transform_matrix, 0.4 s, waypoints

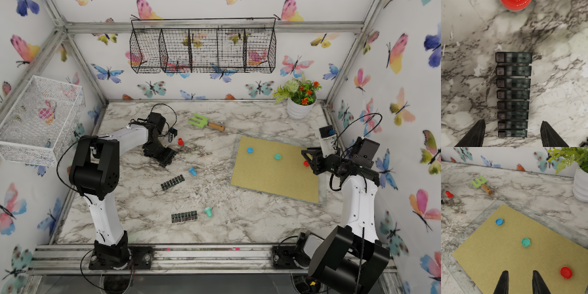R 297 -327 206, 74 44 -51, 43 -89 -14, 23. L 380 209 28, 14 -8 -99, -51 -86 0, 57. Camera -142 -29 878, 57 0 -82, 0 -100 0
right matrix: 0.512 0.433 0.742 0.297 0.120 -0.891 0.438 -0.327 0.850 -0.135 -0.509 0.206; gripper: 0.023
left matrix: 0.847 -0.512 0.142 0.380 -0.505 -0.859 -0.083 0.209 0.164 -0.001 -0.986 0.028; gripper: 0.057

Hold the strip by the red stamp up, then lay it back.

right matrix: 0.518 0.433 0.738 0.296 0.125 -0.891 0.436 -0.328 0.847 -0.134 -0.515 0.206; gripper: 0.022
left matrix: 0.846 -0.511 0.153 0.382 -0.504 -0.860 -0.082 0.210 0.173 -0.008 -0.985 0.022; gripper: 0.056
